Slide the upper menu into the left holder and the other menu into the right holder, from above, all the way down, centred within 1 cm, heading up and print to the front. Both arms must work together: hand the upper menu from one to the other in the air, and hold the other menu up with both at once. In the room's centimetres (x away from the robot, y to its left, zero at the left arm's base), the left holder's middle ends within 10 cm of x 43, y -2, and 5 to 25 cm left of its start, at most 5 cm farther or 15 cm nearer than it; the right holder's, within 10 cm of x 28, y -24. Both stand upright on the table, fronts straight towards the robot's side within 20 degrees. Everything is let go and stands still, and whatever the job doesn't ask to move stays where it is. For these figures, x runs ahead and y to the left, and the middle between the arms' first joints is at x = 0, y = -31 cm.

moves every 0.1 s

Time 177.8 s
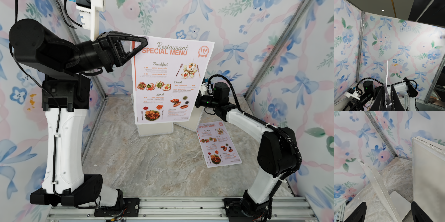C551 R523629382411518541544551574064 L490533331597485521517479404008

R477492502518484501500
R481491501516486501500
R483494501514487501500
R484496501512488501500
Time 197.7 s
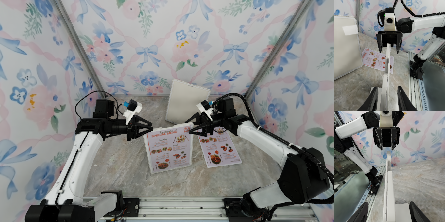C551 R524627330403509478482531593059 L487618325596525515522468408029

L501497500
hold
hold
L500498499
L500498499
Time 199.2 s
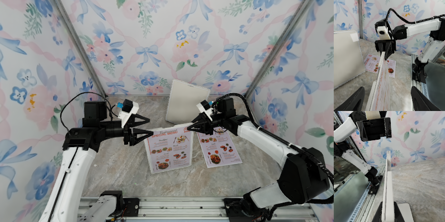C551 R524627330403509478482531593013 L487608319595523522527478406068

R500490500499500500488 L502476481508486504500
R500486500499500500488 L502476480508485504500
R496479503499500500488 L500474477510483503500
R493473507 L498474478510482501500
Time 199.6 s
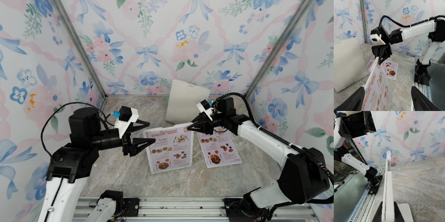C551 R524627331403510479482531593013 L489599308592523531534489407069

R492470508499499500490 L497477484509482501500
R484467516501497502490 L494481492508483500500
R476465521502494504490 L492483498507484499500
R476467518502492505490 L492489505505485499500
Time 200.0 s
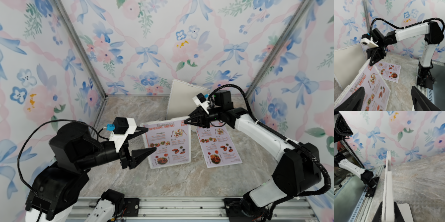C551 R521624337403514482488534593013 L490593299590520540541498409069

R473469519503492506490 L492491507504488499500
R472470520502493506490 L493491509503490499500
R474470516503493506490 L493492509503492498500
R471470518504493506490 L494493508503493498500
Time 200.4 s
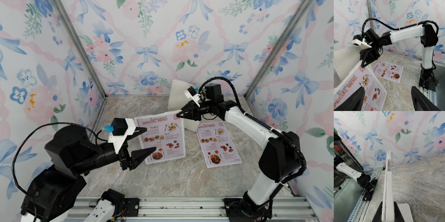C551 R511623346403514479486537592013 L489592299588520544545499411069

R469468520505494507490 L495495507503494498500
R472469517505494507490 L495495507503494499500
R470472517505495507490 L496496506503495499500
R468472519505496507490 L498498505502496499500
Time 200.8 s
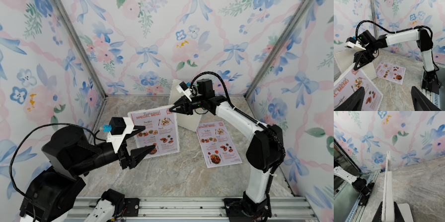C551 R504623353403514479485538591013 L488591300586519547548500412069

R470471516506496507490 L499499503
R468470517508497507490 L500501502
R466470518508498507490 L500503501
R471470514508498507490 L501503500
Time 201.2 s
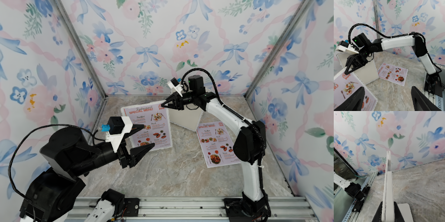C551 R493623362403514479486538591013 L488590301585517550551501414069

R472473512507499506490 L501502499
R472475511506500506490 L501501499
R471474511506501507490
R472473509507501507490
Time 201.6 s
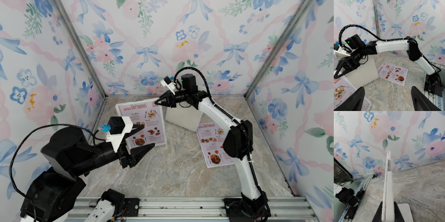C551 R485625367403514482489539592013 L488590301585517550551500414069

R477472507507501507490
R479472507507501507490
R485473505507501506490
R488474503507501506490
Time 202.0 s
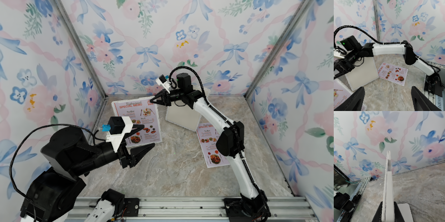C551 R479625371402514484490538592013 L488590301585517550551500414069

R492477500507500506490
R494481498507500506490
R494484498507499506490
R494488498507499506490
